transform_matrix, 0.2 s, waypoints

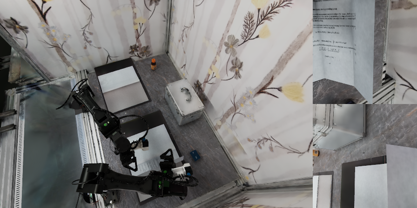R 372 -341 152, 60 63 -49, -2 -60 -80, 95. L 183 -295 173, 14 -68 -72, -2 -73 69, 73. Camera 229 -466 1012, 20 46 -86, 92 -40 0
right matrix: 0.802 -0.020 0.597 0.372 -0.486 -0.602 0.633 -0.341 0.347 -0.798 -0.493 0.152; gripper: 0.095
left matrix: 0.990 -0.021 0.139 0.183 0.080 -0.726 -0.683 -0.295 0.115 0.688 -0.717 0.173; gripper: 0.073

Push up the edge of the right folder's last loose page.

right matrix: 0.797 -0.043 0.603 0.370 -0.505 -0.597 0.624 -0.335 0.333 -0.801 -0.498 0.155
left matrix: 0.990 -0.018 0.140 0.183 0.084 -0.726 -0.682 -0.295 0.114 0.687 -0.718 0.173; gripper: 0.074
